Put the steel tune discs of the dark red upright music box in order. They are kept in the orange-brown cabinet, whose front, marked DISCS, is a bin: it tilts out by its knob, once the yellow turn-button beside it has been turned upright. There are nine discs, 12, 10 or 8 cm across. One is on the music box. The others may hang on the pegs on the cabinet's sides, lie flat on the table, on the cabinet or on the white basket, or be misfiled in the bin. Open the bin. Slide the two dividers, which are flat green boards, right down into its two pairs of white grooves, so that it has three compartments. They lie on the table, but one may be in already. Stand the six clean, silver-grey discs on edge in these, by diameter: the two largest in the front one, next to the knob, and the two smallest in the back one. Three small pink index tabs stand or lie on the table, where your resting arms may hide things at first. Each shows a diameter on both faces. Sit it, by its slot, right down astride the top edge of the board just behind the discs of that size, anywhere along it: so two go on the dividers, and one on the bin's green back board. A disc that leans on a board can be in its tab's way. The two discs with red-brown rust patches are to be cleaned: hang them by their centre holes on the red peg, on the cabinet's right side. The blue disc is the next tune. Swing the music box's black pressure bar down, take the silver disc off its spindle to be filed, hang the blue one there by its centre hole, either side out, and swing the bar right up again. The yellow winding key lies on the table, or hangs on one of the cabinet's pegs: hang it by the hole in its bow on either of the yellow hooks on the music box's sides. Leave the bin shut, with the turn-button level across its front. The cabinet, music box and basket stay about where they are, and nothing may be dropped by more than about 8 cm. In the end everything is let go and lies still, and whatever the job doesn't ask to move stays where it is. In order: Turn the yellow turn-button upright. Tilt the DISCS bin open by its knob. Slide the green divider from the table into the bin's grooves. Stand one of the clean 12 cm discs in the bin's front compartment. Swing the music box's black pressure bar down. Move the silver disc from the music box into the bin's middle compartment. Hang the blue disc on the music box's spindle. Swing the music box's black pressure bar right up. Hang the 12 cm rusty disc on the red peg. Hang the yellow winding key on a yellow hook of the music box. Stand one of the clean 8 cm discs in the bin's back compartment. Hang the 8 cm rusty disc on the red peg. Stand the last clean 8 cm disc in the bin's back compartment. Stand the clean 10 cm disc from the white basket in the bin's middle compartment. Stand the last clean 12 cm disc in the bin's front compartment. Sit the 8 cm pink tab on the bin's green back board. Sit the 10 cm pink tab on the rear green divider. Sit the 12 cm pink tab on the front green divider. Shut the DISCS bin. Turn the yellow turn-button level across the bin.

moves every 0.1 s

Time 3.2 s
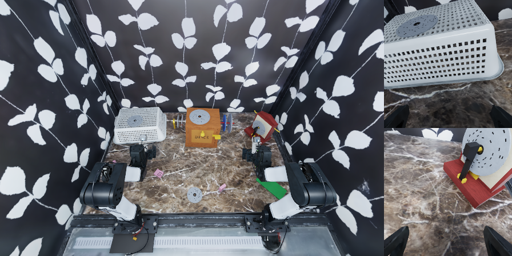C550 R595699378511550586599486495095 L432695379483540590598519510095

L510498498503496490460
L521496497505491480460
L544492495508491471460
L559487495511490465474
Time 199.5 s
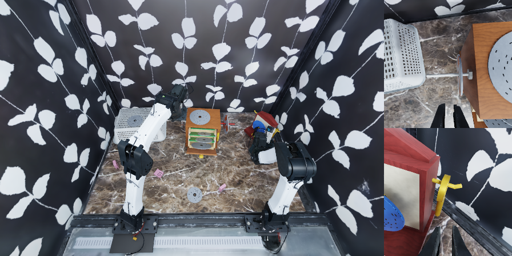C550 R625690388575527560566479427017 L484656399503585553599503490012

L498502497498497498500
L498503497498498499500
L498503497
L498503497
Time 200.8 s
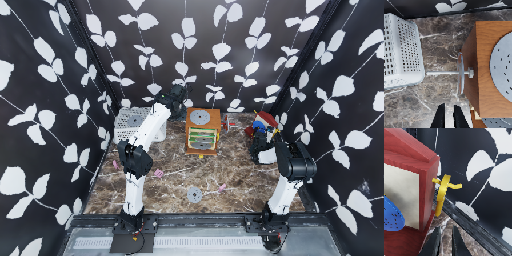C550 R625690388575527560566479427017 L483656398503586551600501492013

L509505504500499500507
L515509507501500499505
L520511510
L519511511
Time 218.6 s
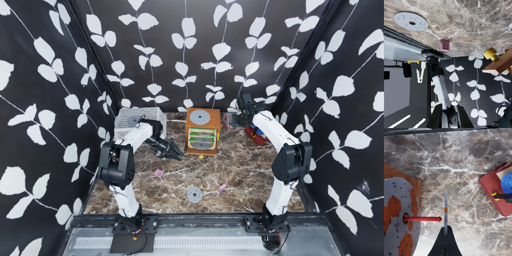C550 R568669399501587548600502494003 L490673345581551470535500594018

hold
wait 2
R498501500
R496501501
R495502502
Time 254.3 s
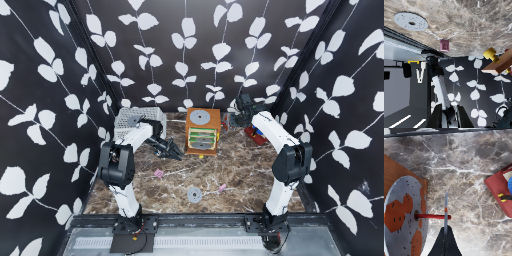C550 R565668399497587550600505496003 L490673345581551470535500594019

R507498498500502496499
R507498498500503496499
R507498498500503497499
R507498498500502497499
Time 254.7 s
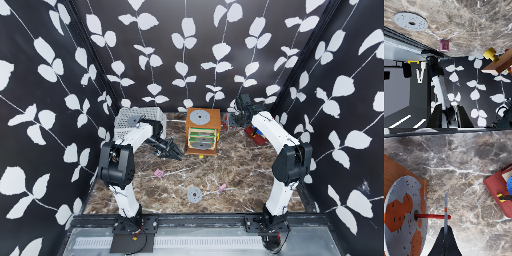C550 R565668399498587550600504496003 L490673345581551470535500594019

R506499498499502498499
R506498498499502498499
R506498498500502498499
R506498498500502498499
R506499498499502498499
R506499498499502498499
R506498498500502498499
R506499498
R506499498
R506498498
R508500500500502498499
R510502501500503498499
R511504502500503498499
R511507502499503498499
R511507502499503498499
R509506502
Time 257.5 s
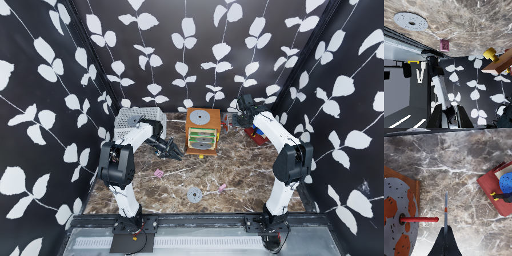C550 R569669399502587549600502493003 L490673345581551470535500594019

R500502500
R500502500
R501502500
R501502500
R501502500
R501502500
R501502500
R501502500
R501502500
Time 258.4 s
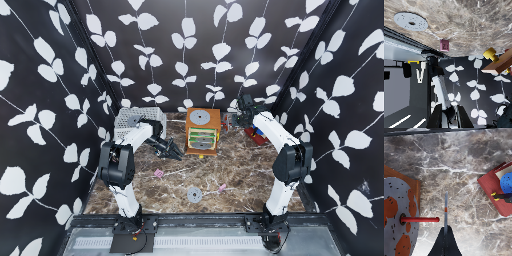C550 R569669399502587549600502493003 L490673345581551470535500594019

hold
hold
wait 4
R498494497
R495490495
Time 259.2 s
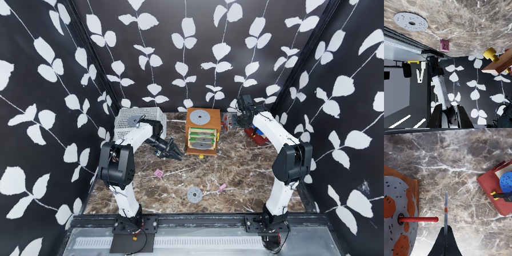C550 R569670399502587548600501493003 L490673345581551470535500594019

R496490496
R497492497
R500495498
R501495498
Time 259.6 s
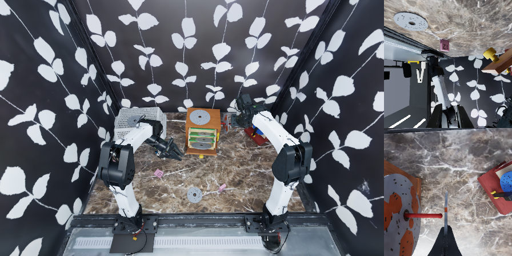C550 R568669398502588548600501494003 L490673345581551470535500594019

R501495499
R500495499
R500495500
R500495500
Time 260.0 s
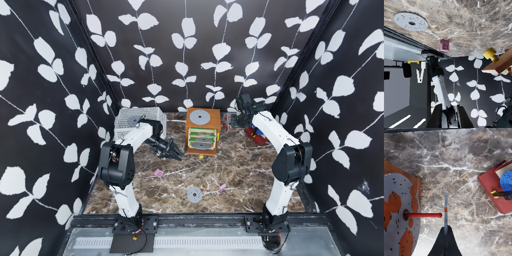C550 R568669398502588548600501493003 L490673345581551470535500594019

R500495500
R500495500
R501496499
R500496499
R500497499
R500497499
R500497499
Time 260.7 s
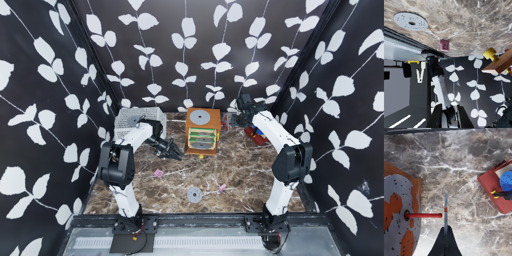C550 R568668398502588548600501493003 L490673345581551470535500594019

R500497499
hold
hold
hold
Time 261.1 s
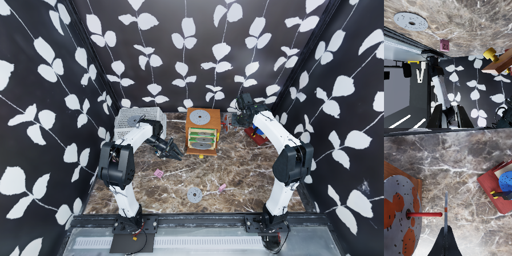C550 R568667398502587549600502493003 L490673345581551470535500594019

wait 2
R500504503
R499507507
R499507507
R499507506
R499507506
R499507506
R499507506
R499507506
R499507506
R499507505
R500505504
R500503502
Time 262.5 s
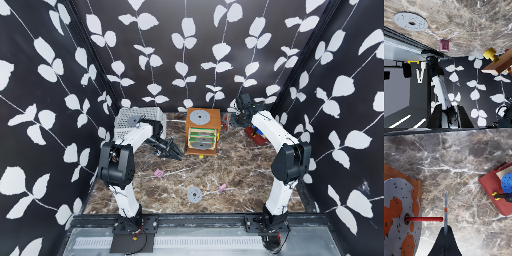C550 R568669399502587549600501493003 L490673345581551470535500594019

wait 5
R501500499
R499500499
R497500499
R496500499
R494500500
R493500500
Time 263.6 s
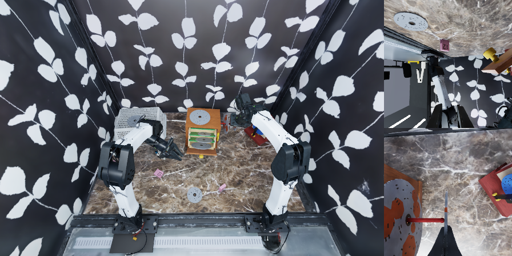C550 R567668400502587549600502493003 L490673345581551470535500594019

R493500500
R492502499
R491502499
R490502498
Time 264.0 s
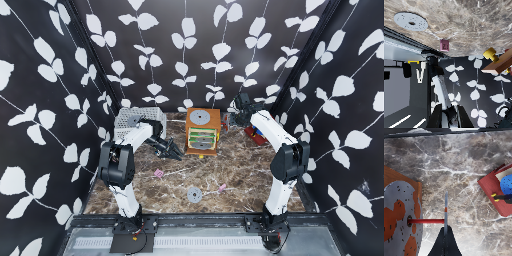C550 R567668400504587550600500492003 L490673345581551470535500594019

R488502498
R487502499
R486502499
R484502499499498503499
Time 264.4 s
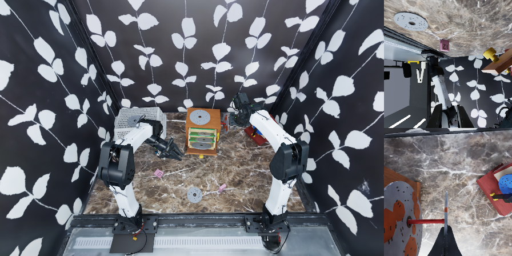C550 R567668400506587549600498491003 L490673345581551470535500594019

R482502499499498503499
R482502499500497503499
R482502499500497504499
R483502499500497504499
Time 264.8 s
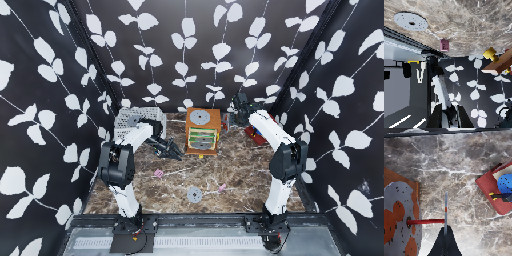C550 R567668400507587549599497490003 L490673345581551470535500594019

R483502499500497504499
R483502499500497504499
R483502499500496504499
R483502499500496505499
R484502499500496505499
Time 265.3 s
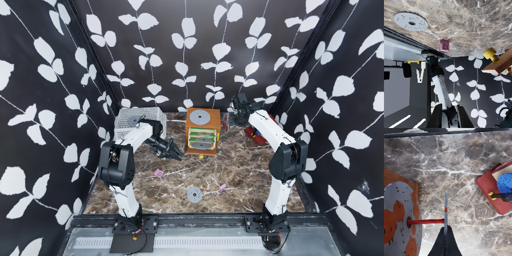C550 R567668400508587549599497490003 L490673345581551470535500594019

R484502500500496505499
R484502500499496504499
R485502500499496504499
R485502500500496504499
R485502500499496504499
R485502500499496504499
R485502500499496504499
R485502500499496504499
R485502500500496504499
R486502500499496504499
R486502500499496504499
R486502500499496504499
R502501500500499502499
R519500500500501500499
R518500500
R517501500
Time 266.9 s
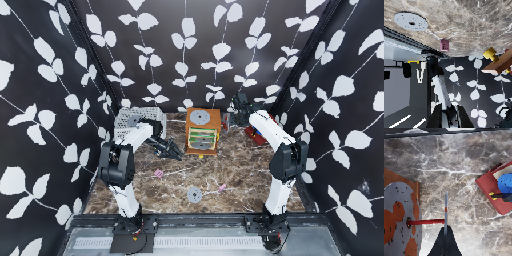C550 R567668400507587549599498490003 L490673345581551470535500594019

R510500499500500500499
R504500498500498500499
R509497498499498501499
R513495498499498503499
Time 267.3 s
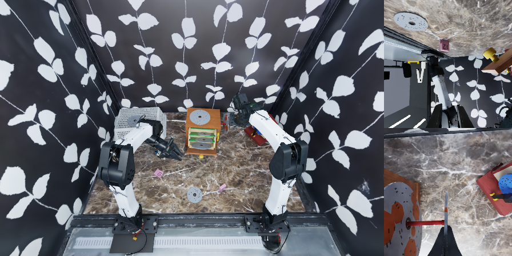C550 R567669400506587549600499490003 L490673345581551470535500594019

R510495498499497503499
R507495498500497502499
R506494497
R507494497
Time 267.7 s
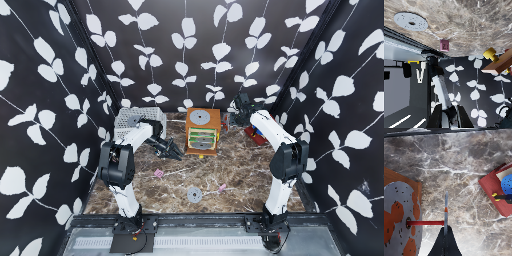C550 R567669400504587549600500492003 L490673345581551470535500594019

R507494497
R507494497
R507494497
R507494497
R507494497
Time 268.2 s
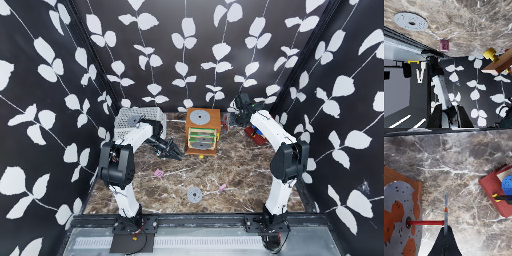C550 R567669400502587549600501493003 L490673345581551470535500594019

R506494497
R506494498
R506494498
R506495498
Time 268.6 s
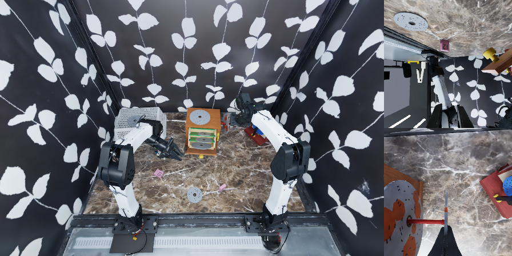C550 R567668400501587549600502495003 L490673345581551470535500594019

R506496498
R506497499
R506500501500503498499
R507500502500503497499
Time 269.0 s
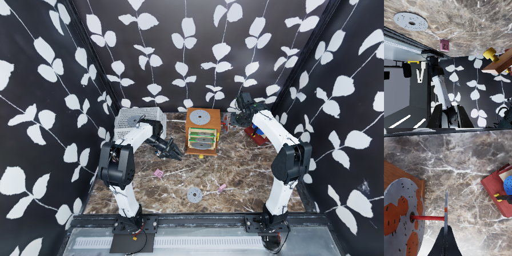C550 R567667399499587549600503495003 L490673345581551470535500594019

R507500502500503497499
R506501502500503497499
R506500501500502498499
R505501501500502498499
R505501501
R504501501
R503501501
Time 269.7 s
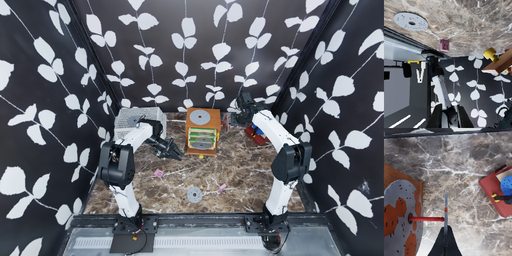C550 R568667400501587550600502494003 L490673345581551470535500594019

R502502500
R501503499
R501504499
R500504499
R500504500
R499504500
R500503500
R499503500
R500503500
R503503501
R507502502499501500499
R506502501
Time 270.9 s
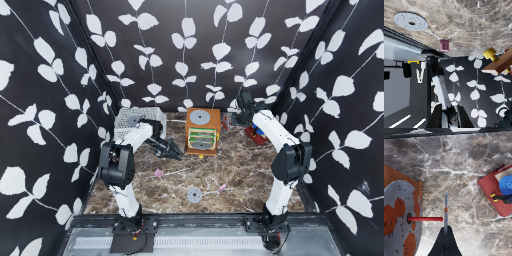C550 R568667400502587549600502493003 L490673345581551470535500594019

R505502501
R502502501
R501501501
R501501501
R500501501
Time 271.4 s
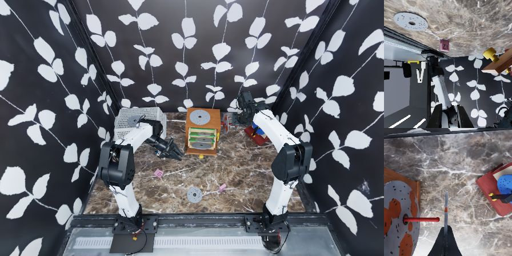C550 R569667400502587549600501493003 L490673345581551470535500594019

hold
hold
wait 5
R497500500
R494500499
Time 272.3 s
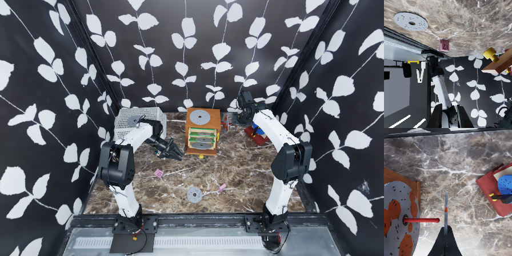C550 R569667400502587549600502493003 L490673345581551470535500594019

R492500499
R492501500
R492501500
R490501500
